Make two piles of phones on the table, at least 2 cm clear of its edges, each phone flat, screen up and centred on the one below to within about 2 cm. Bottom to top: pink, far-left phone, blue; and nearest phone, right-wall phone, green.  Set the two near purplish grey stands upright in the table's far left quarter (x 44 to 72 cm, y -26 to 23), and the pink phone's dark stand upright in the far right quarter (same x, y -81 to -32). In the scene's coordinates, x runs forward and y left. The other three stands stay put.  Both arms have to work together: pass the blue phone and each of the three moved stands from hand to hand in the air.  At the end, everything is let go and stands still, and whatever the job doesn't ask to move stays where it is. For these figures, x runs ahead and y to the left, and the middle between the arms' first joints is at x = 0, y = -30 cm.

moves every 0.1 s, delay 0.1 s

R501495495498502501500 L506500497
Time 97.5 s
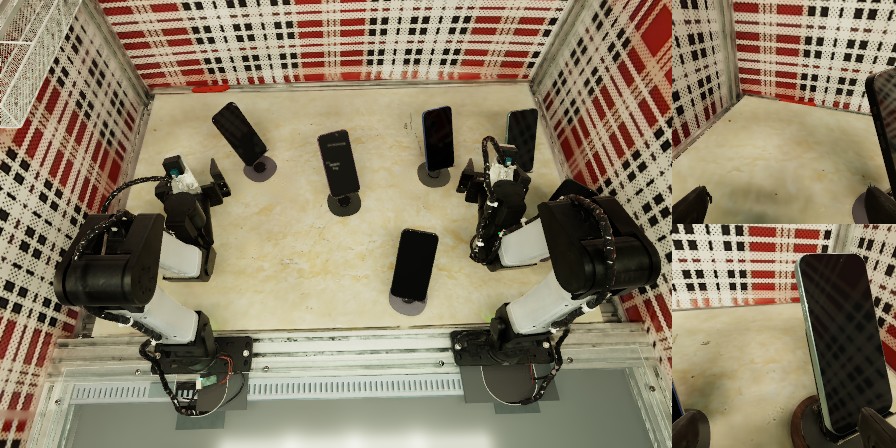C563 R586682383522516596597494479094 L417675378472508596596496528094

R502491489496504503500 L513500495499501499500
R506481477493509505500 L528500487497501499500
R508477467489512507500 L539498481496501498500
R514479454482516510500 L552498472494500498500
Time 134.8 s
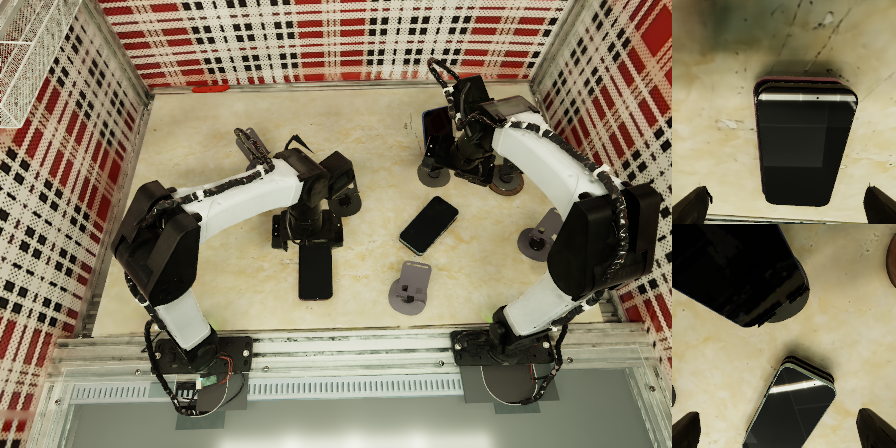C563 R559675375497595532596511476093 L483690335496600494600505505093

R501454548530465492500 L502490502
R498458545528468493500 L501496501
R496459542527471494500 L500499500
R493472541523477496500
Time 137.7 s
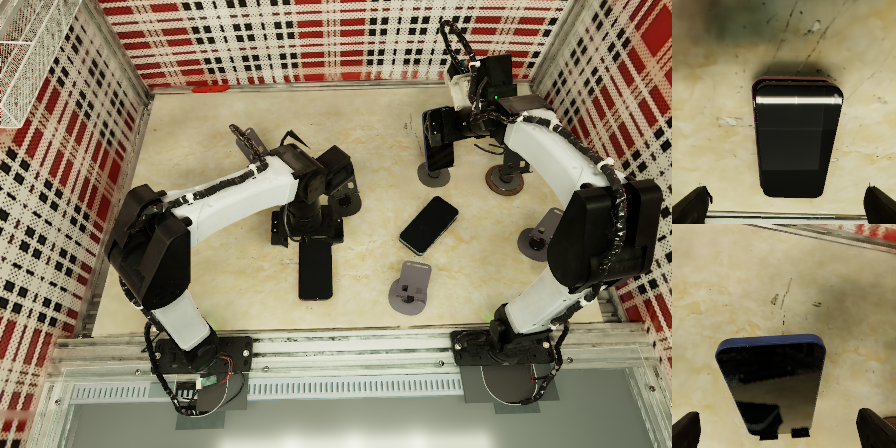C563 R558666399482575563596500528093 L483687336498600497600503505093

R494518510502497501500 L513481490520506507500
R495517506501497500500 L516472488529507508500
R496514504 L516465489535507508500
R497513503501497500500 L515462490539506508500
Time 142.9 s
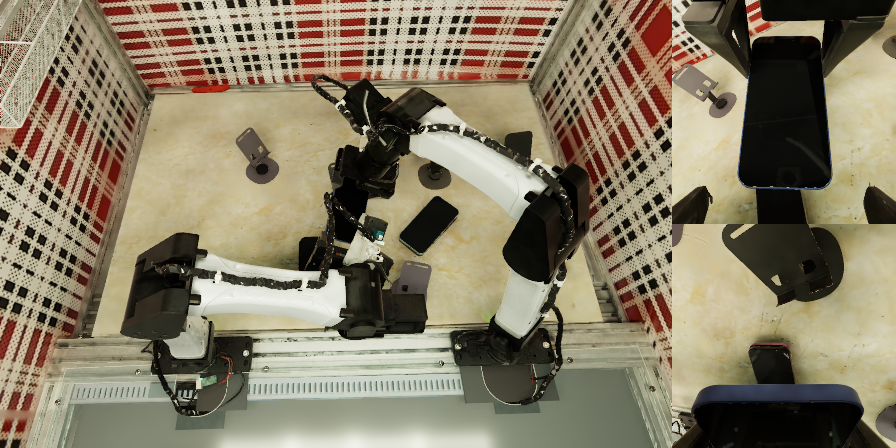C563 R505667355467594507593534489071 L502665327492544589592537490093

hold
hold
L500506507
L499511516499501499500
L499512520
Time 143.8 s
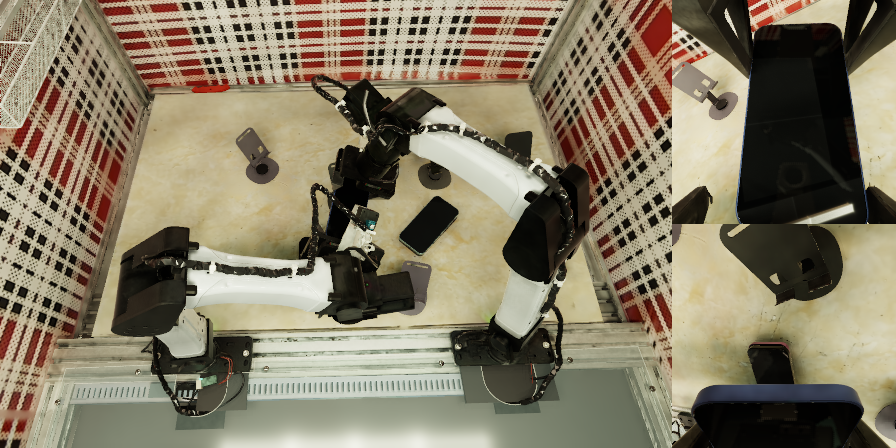C563 R505667355467594507593534489071 L499670334490545589592539490093

L507502507500502497500
L506502507500502497500
L506501507500502496500
L505501507500501496500
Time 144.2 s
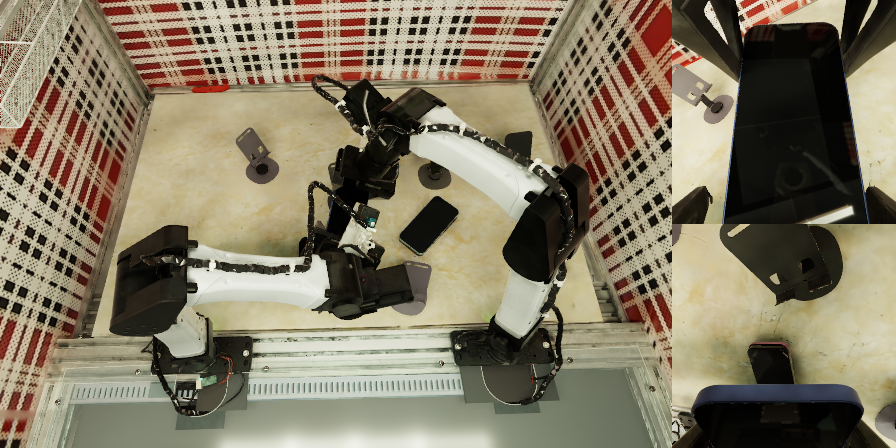C563 R505667355467594507593534489071 L500672336492545589592539489093

L506501507500501496500
L506499505500501496500
L506499502500501496500
L506498500500501497500
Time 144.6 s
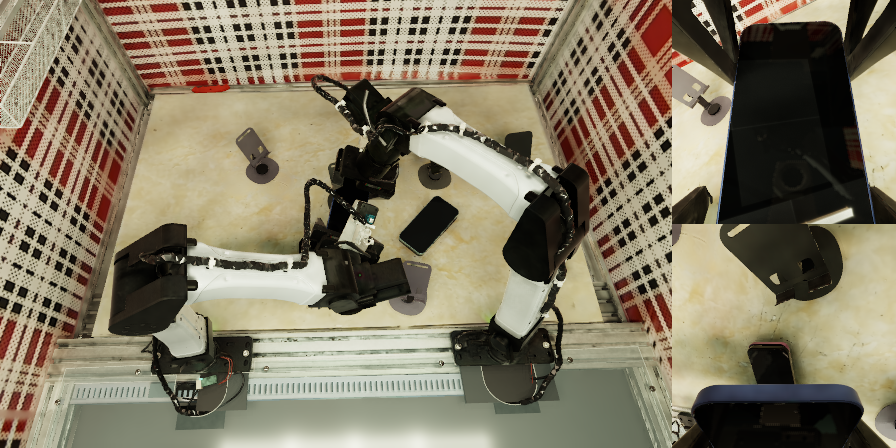C563 R505667355467594507593534489071 L500673338492545589592538489093

L505497500500501497500
L505497500500501497500
L505497500500501497500
L504497500500501497500
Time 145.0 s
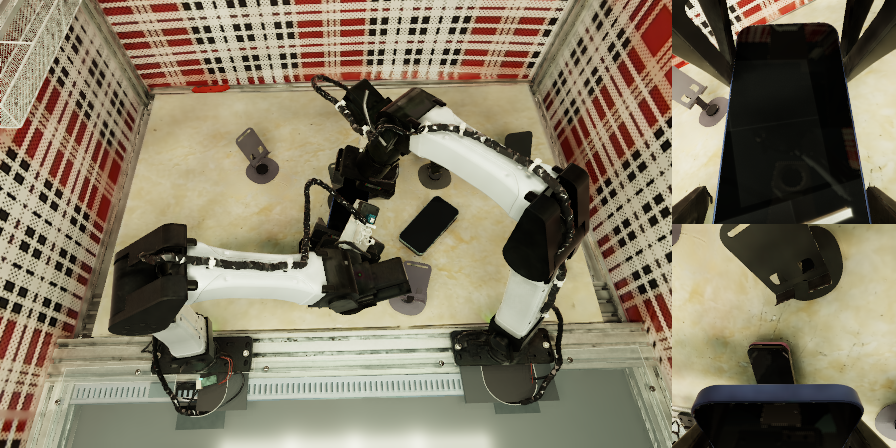C563 R505667355467594507593534489071 L500673338493545589592538488093

L502498500
L501499500500500498460
L500500500500500499460
L500501500500500500460
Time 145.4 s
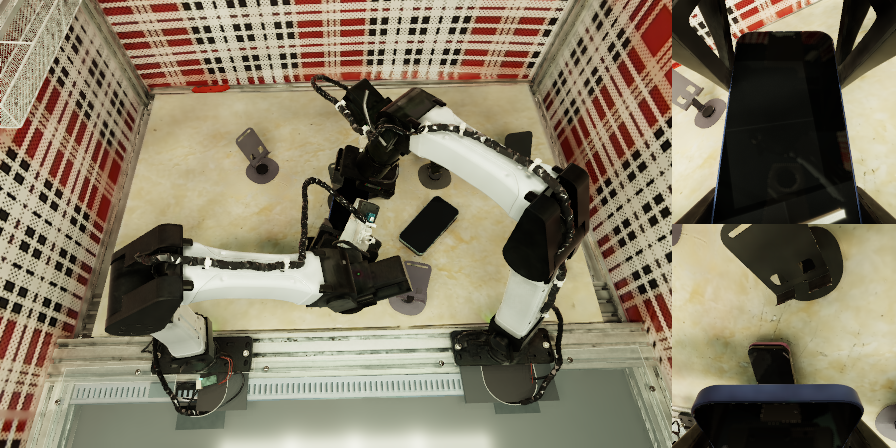C563 R505667355467594507593534489071 L501672338495545589593535488073

L500501500500500500460
L500501500500500500460
L500501500500500500460
hold
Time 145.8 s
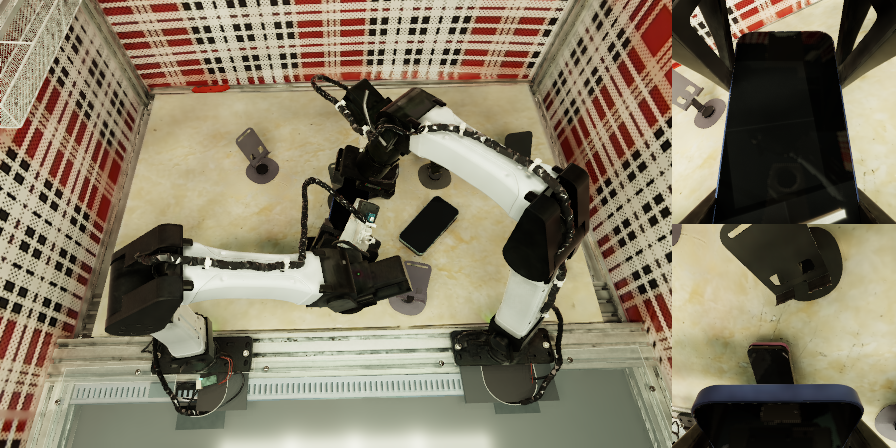C563 R505667355467594507593534489071 L501672338495545589593535488071

hold
hold
hold
R500500500500499501523
R500500500500499501523
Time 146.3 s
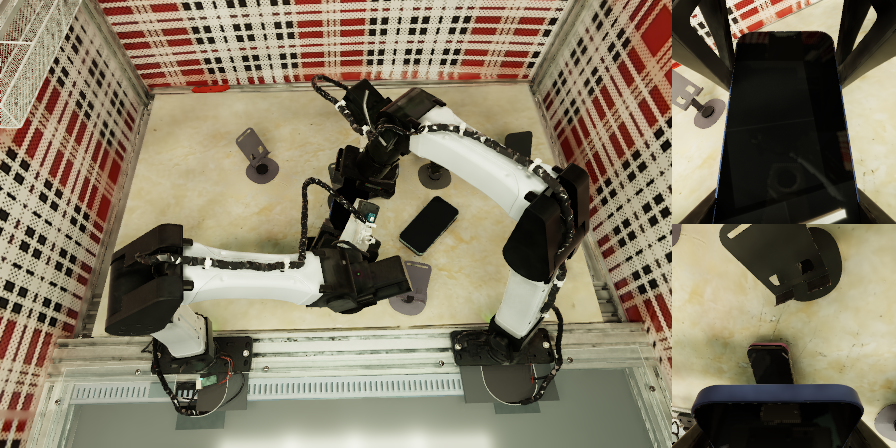C563 R505667355467594508594534489072 L501672338495545589593535488071

R500500500500500501521
R502501499 L500497501
R503501498 L500495501
R503501498 L500495501
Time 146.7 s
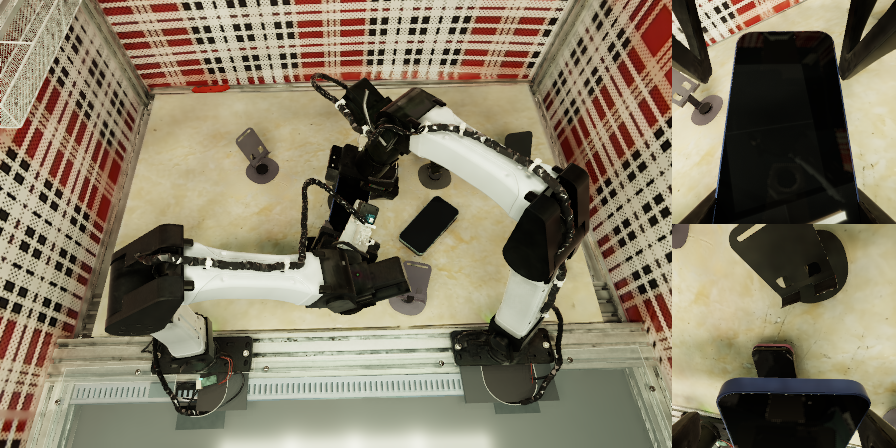C563 R504667356465593508593535490093 L501674338495547588593535486071

R506492497 L500495501
R510484496 L500495501
R518472496498500499500 L496499497500498497490
R526464495498501498500 L491503492498497495490
R546471494497504496500 L482512482494494489490
R562482491495506493500 L473519474490491485490
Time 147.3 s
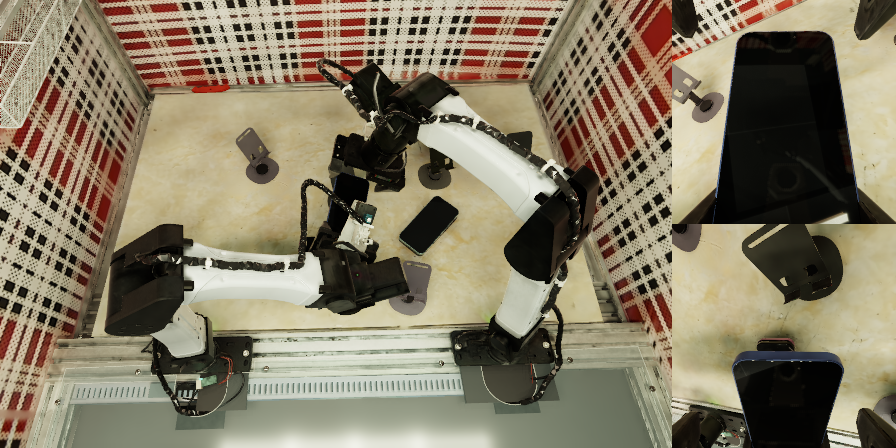C563 R507658357464593509592536489093 L499674337494547588594533488071

R578496488492509491500 L468527465486490481490
R585505487491510489500 L466532462484488479490
R588512486490510488500 L468532464485488481490
R587513486491510489500 L472531468486488483490
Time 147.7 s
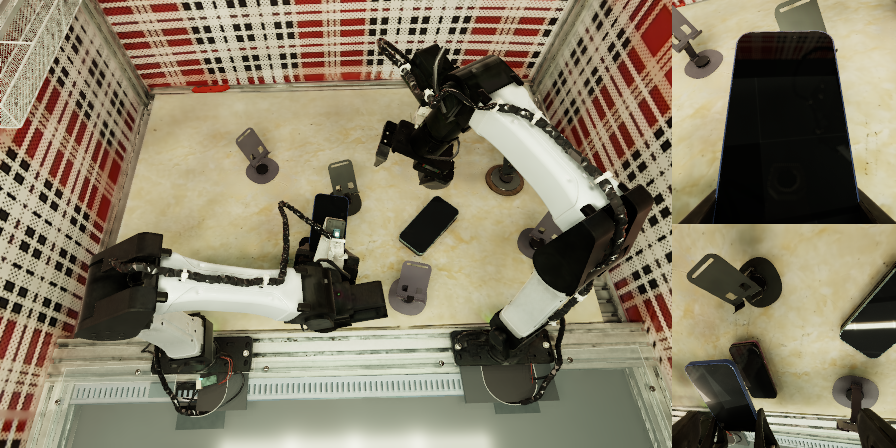C563 R531653357470595511592532476093 L491680328496556583599516494071

R587514485491510489500 L480535478489490488490
R586515484491509489500 L485541485491493493490
R585515483491509489500 L491539491494495496490
R584515482491509489500 L497534493495498498490
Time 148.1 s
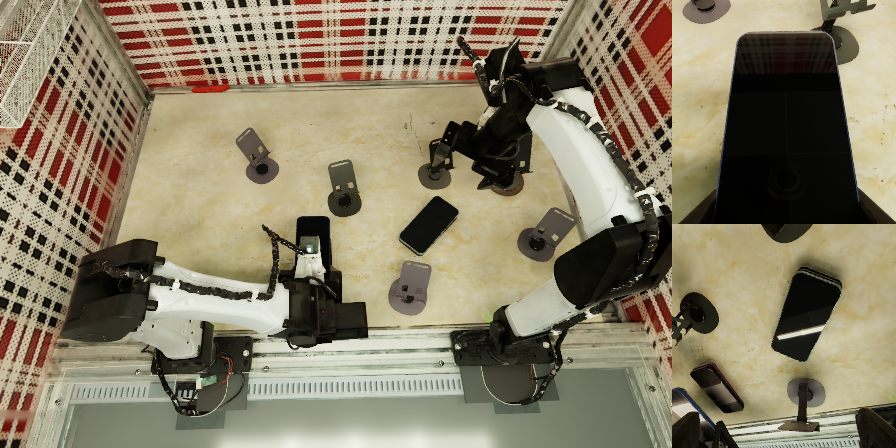C563 R559655357479597511588524459093 L485689322497562578600504501071

R583516480491509489500 L501523495496499499490
R582516478491508490500 L501515495497500499490
R581515476490508491500 L500511496
R580514476489508491500 L497510496497500502490
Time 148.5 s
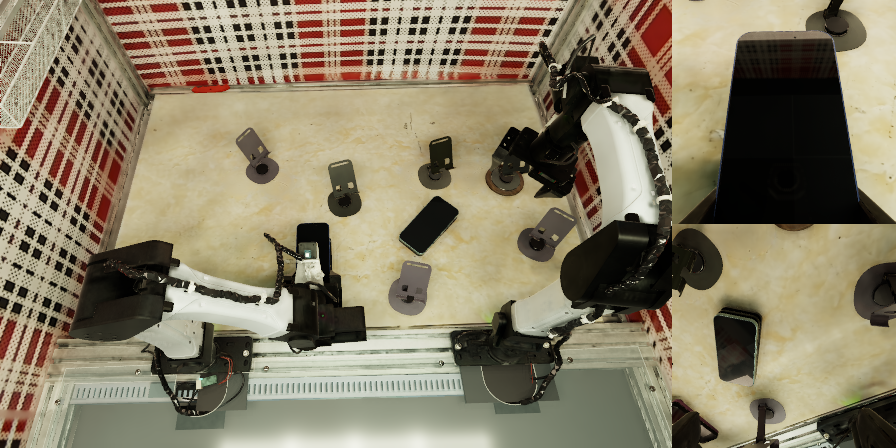C563 R587658355489599510582515444093 L485694321498563577600500503071

R572516477489506493500 L496510496497500503490
R564519480489504494500 L495510496497500504490
R546526485490502496500 L495509496498500503490
R532532490493500497500 L496506497498500503490
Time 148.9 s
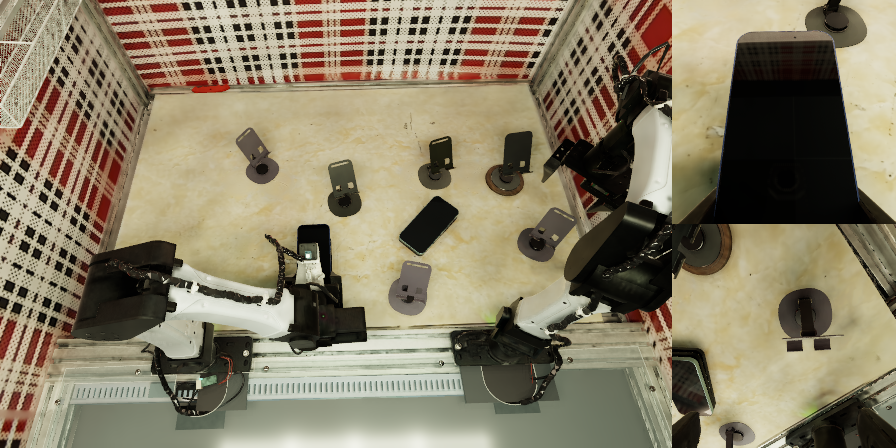C563 R610661349498600506574506433093 L485695321498564576600500503071

R516535493494498498500 L497503499
R507535494494498500500
R504523497496499500500
R503515497496499500500
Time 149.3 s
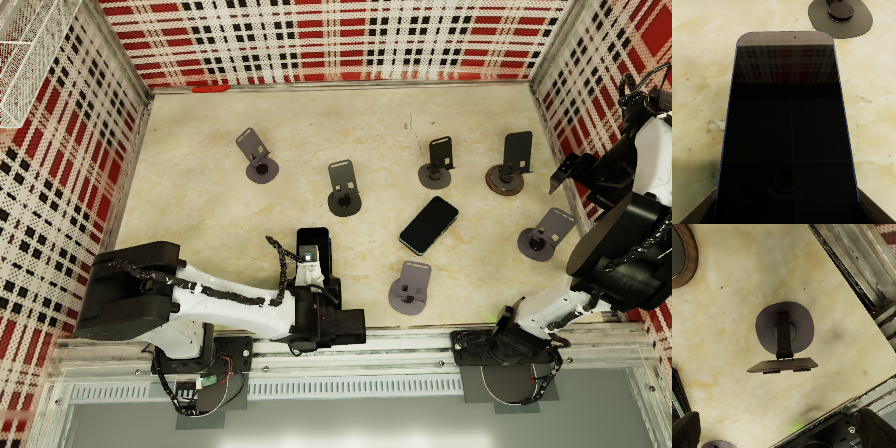C563 R615669348499600503575503434093 L485696320497566575600501503071

R503510496496500500500
R501509494495500501500
R500509493494500501500
R500510492494500501500
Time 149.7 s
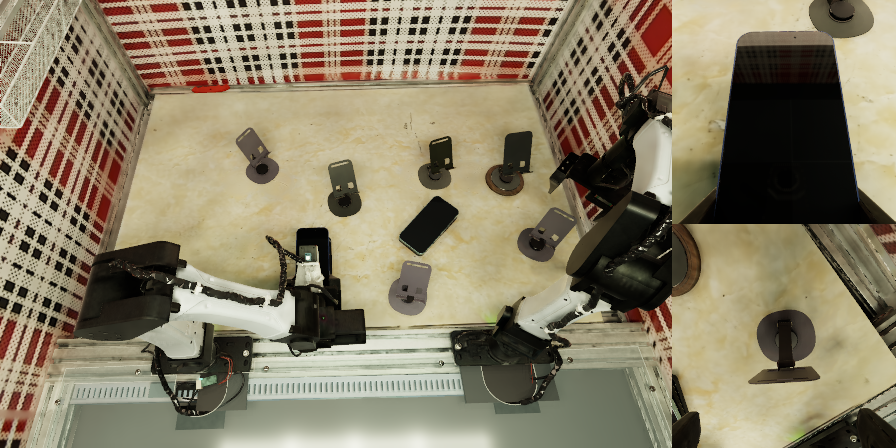C563 R616670349500600505575503434093 L485696320497566575600501503071

R500509492494500501500
R499507494495500501500
R500503496
R499501497
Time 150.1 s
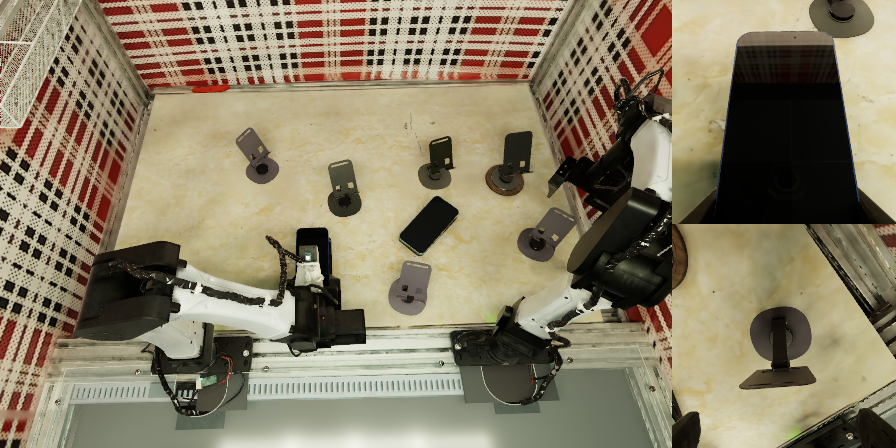C563 R616672348500600501575501434093 L485696320497566575600502503071

R499500497
R499500498
hold
hold
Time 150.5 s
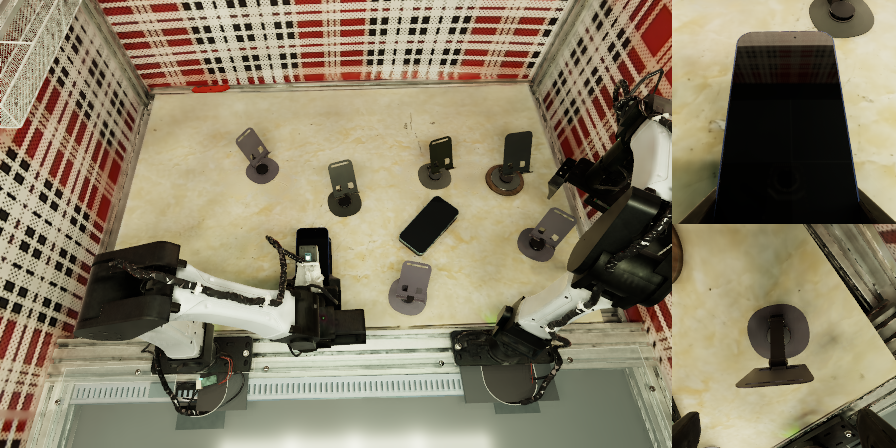C563 R616672348500600500575500434093 L485696320497566575600502503071

hold
hold
R499510500501498500500 L501507499
R498520501501496500500 L501515499
R497529503502493499500 L500518499500501500490
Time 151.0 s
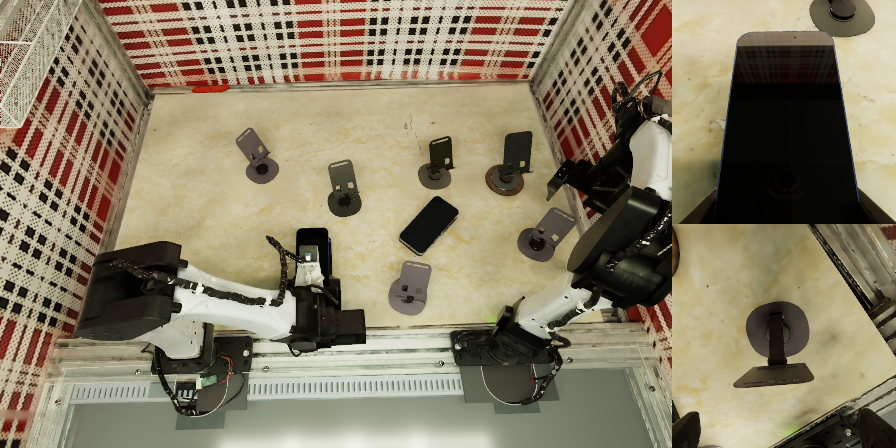C563 R616674347499600498575500434093 L485697320496566575600502503071

R499530508505492498500 L499518500
R501522511507493497500 L499511500
R503514513508494496500 L500507500
R504503514508496496500 L499504500
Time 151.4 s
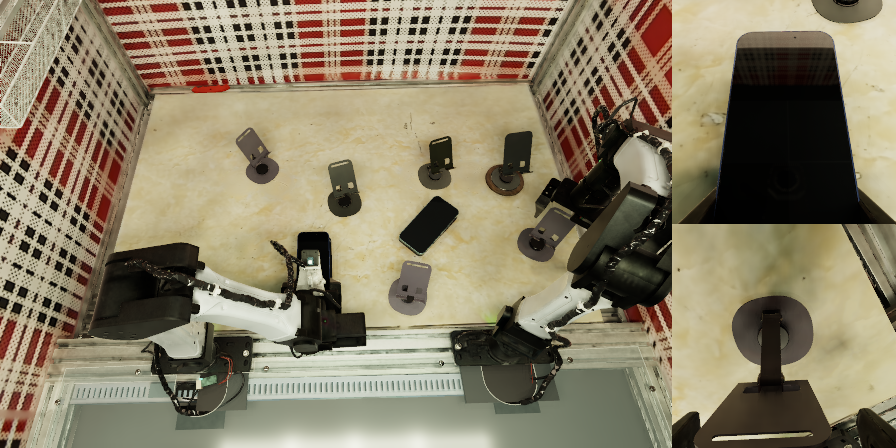C563 R614685344497600495579499438093 L485701320496566575600503502071

R503498513507497496500 L497504500
R502496511506498497500 L496504500500500501523
R501495509505498497500 L496504500500500501523
R501495507504498498500 L497503500500500501520
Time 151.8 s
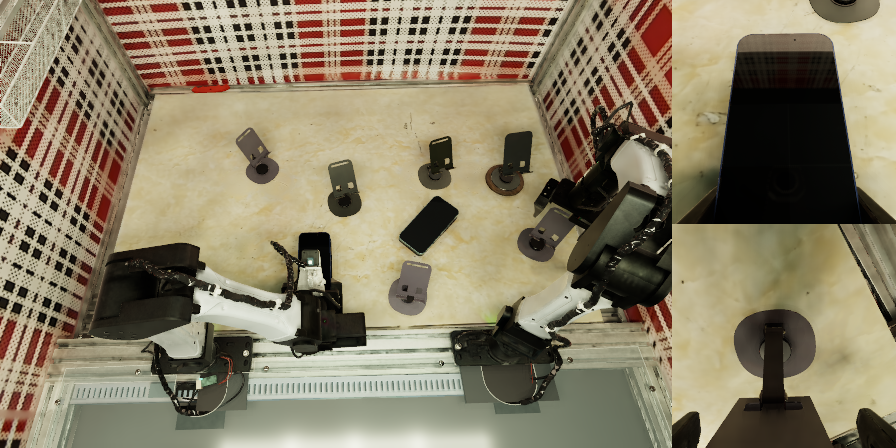C563 R615686346499600498580500440093 L485701320497566575600502502083

R500495507504498498500 L497502500
R500495506504499498500 L498502500
R500496505503499499500
R501497502502500499460 L499492496
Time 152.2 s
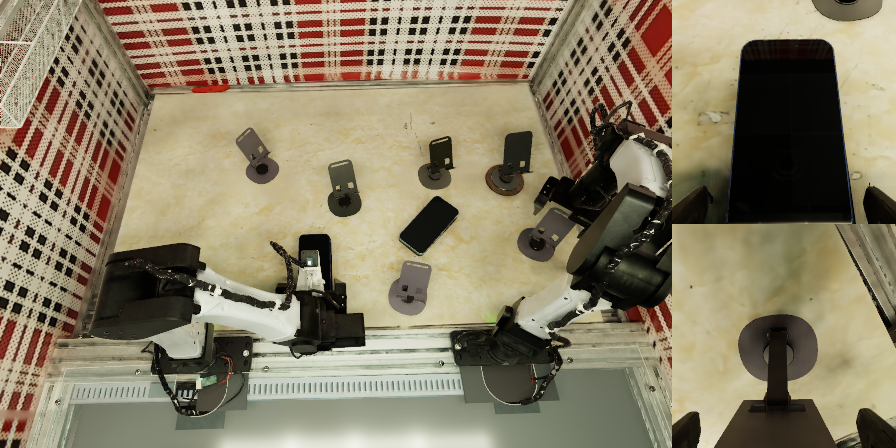C563 R615686347500600501581500441093 L485702320497566575600502502093

R501500501501500500460 L499483492
R501500500500500500460 L502468489501502499500
R500500500500500500460 L508455488502504497500
R500500500500501500460 L514454499505510495500
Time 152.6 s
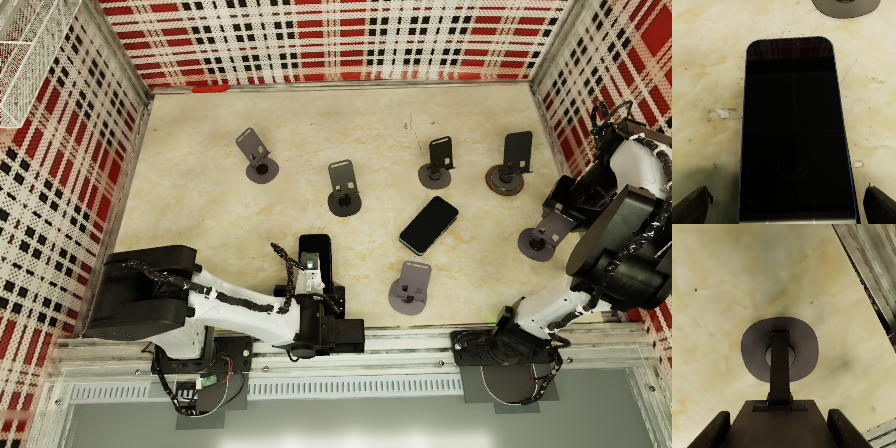C563 R615685347501600502581500441058 L484699317497566575600505500093

R500500500500501500460 L515460510508515496500
R500490500 L518465521513523498500
R501480500 L524466527516530498500
R497466501 L531463528520534498500
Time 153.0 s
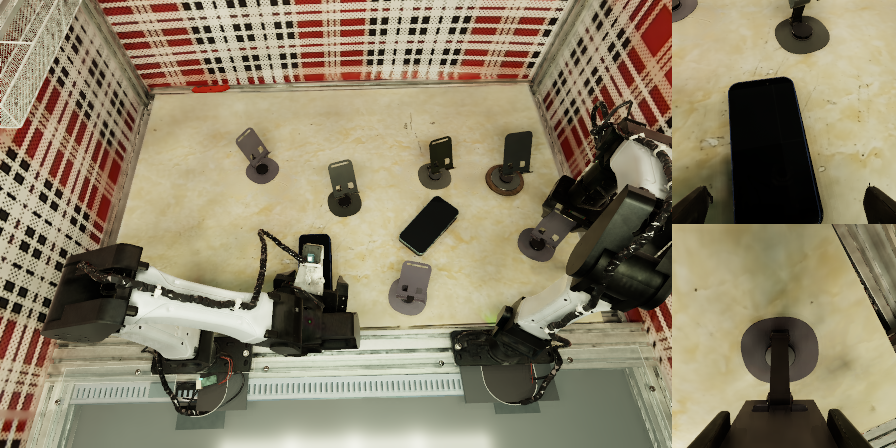C563 R615685347501600502581500441058 L487689320512561579599502484093

R494455501 L540458527523537495500
R476460500500503502490 L546457523524540494500
R458469498499505504490 L547455521525542492500
R435481497499508507490 L549450518527543490500
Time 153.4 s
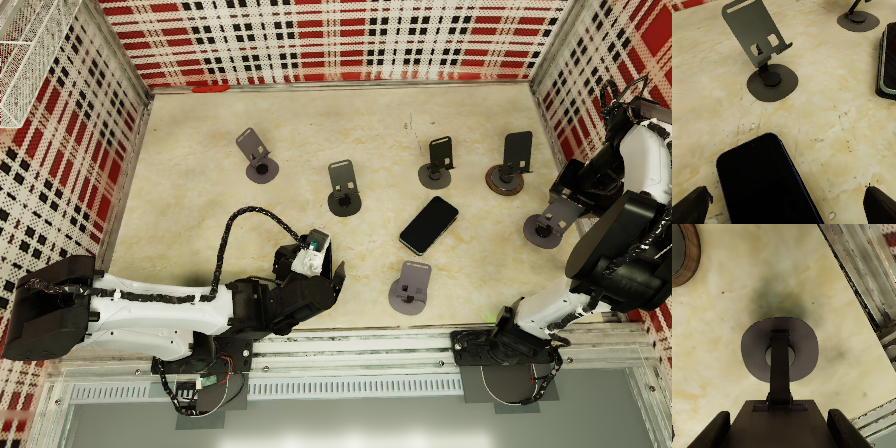C563 R613674350502600505581501442058 L490685330533548581589511456093

R422486499500511509490 L551444515530544487500
R415488502501515510490 L549442510530543485500
R413490501501518511490 L545444505530541485500
R413493500501520512490 L547447504526535485500
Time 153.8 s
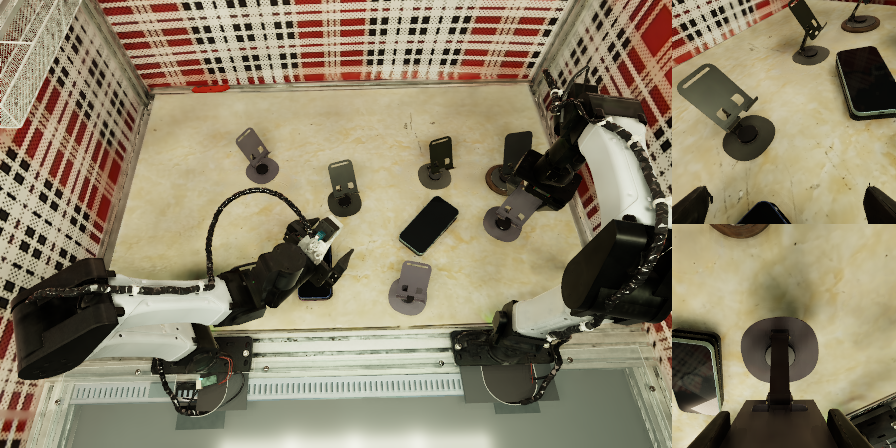C563 R588669352497600507581507441058 L497681339558535573571521433093

R414494500501521512490 L550450506523529484500
R415494502502521512490 L548454506518522485500
R415493505504521512490 L544449508515516483500
R418492508505521512490 L533445505513511483500
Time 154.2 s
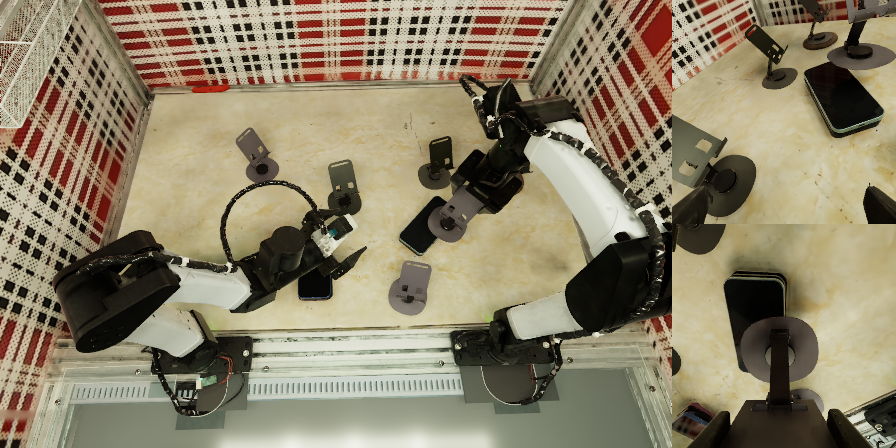C563 R559667350488599508574514434058 L506682342573529562555528422093

R419491511505521512490 L523449502511508484500
R430492514505520511490 L516456500509506486500
R440492515505518510490 L513460500508506487500
R458493514504516508490 L513461500508506487500
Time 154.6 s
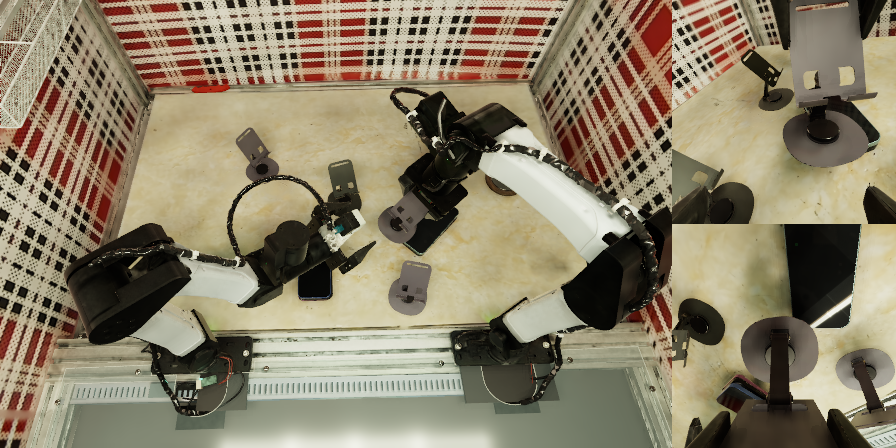C563 R535667348481597512564522427058 L510678343576524560554529421093

R470493514504513506490 L513462500508506488500
R482493514504509504490 L511465500507504489500
R489494512504506503490 L507473500505503491500
R492494512504504502490 L503483500503501494500
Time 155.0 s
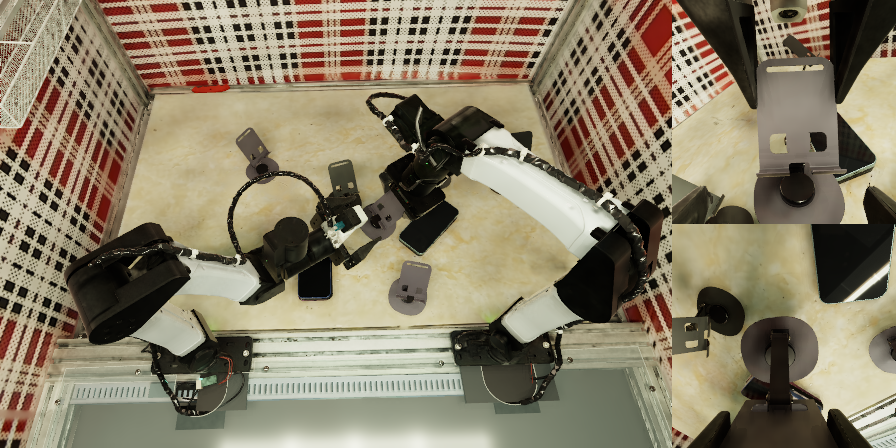C563 R527666349478596515556525421058 L513672344580516558553529420093

R493494511504503502490 L501490500502501496500
R493495510503502502490 L500494501
R493495510503502502490 L499497501
R494495509503501502490
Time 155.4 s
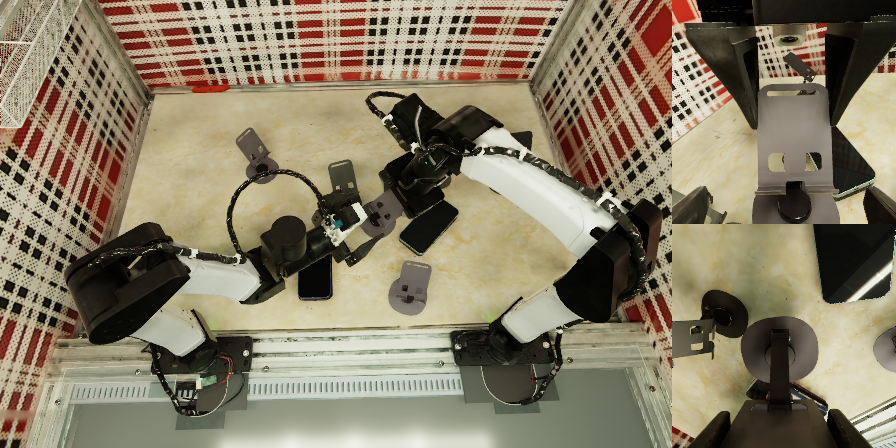C563 R526666350478596516554526420058 L514669344581511557553529420093

R496497506
R498498502
hold
hold
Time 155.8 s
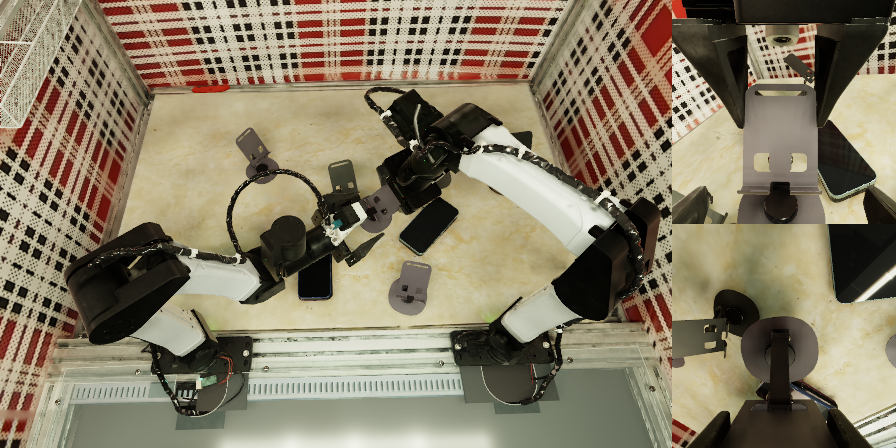C563 R525665351477595519553529420058 L514669344581510557553529420093

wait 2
L508501506
L516502512500499501500
L525503518
L528510521499499503500
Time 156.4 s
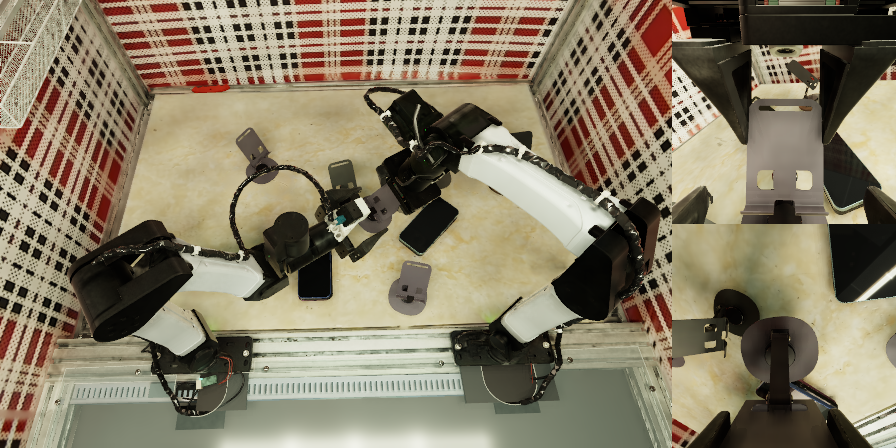C563 R525665351477595519553529420058 L517666346581508558553529421093

L522513516499499504500
L515513511499499504500
L507513505499499504500
L504514503498499504500
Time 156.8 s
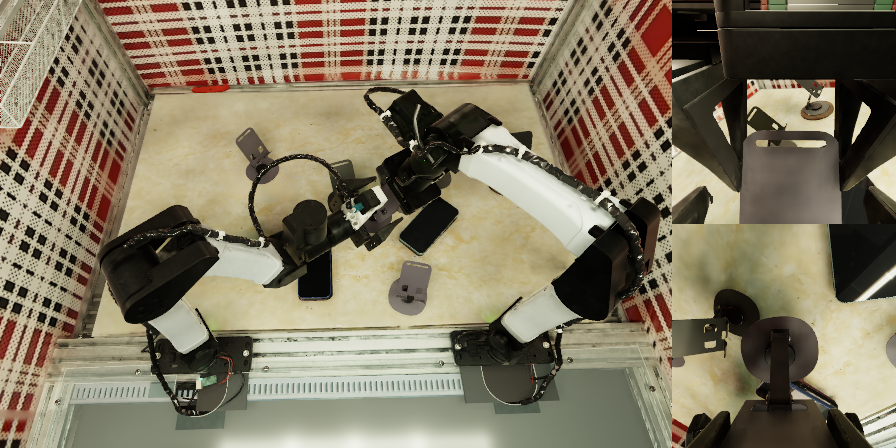C563 R525665351477595519553529420058 L523666351581507558553529421093

L502515501498499504500
L502515501498499504500
L502515501498499504500
L502515501498499504500
L501512501499499504460
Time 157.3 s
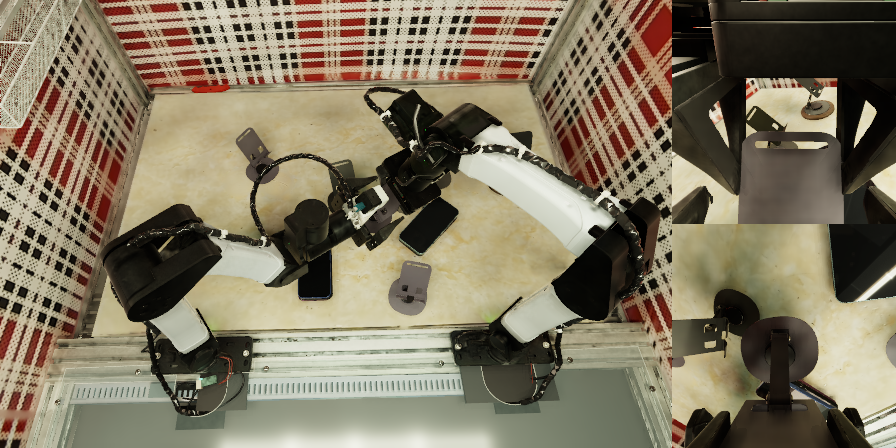C563 R525665351477595519553529420058 L524667351581508558554529421093

L501507501499499503460
L500503500500500502460
L500502501500500501460
L500502501500499501460
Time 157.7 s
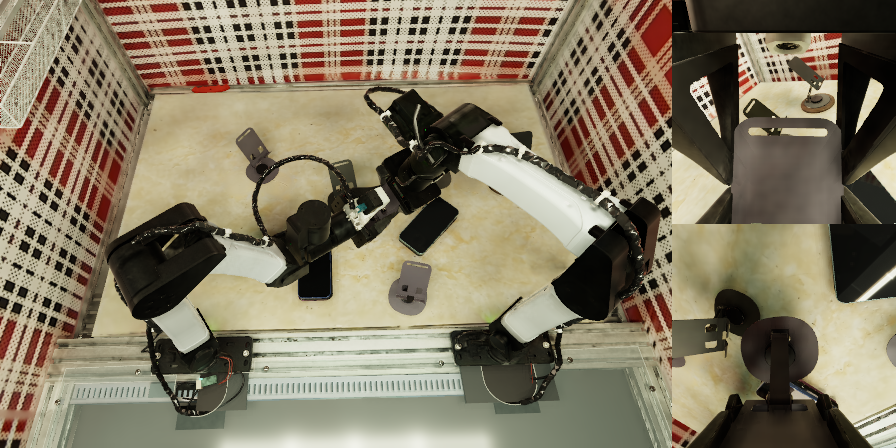C563 R525665351477595519553529420058 L524669352581510558553530421058

L500502500500500501460
hold
L500502501
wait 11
R500501500500500500533
R500501500500500500533
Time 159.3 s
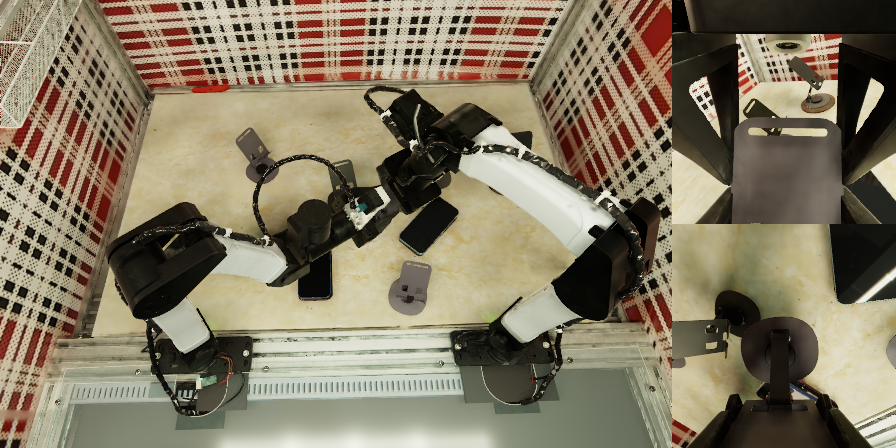C563 R525665352477595519553529420060 L524669352580511558553530421058

R500501500500500500528
L500489499501500496490
L501481499502500493490
L501481499502500493490
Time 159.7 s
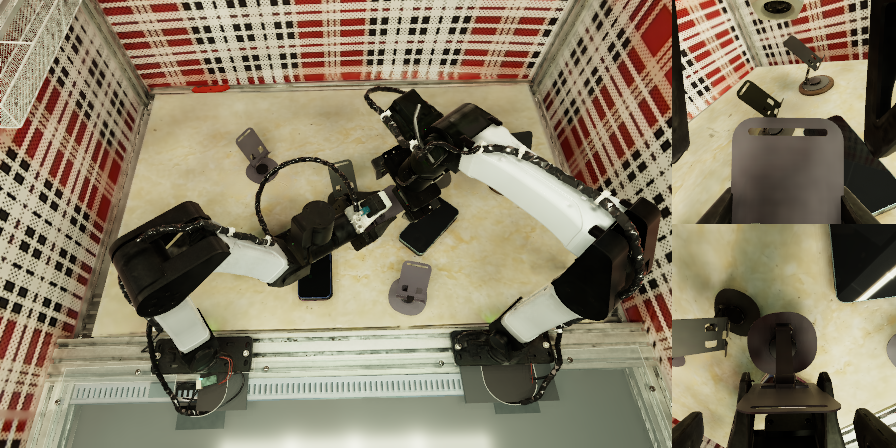C563 R525665351476595519553529420089 L523674352579518559552531420058

L500481499503500493490
R503492498 L500482499502501493490
R505484496 L500485499502501494490
R509467493 L500490499501500496490
R514456489 L500495499
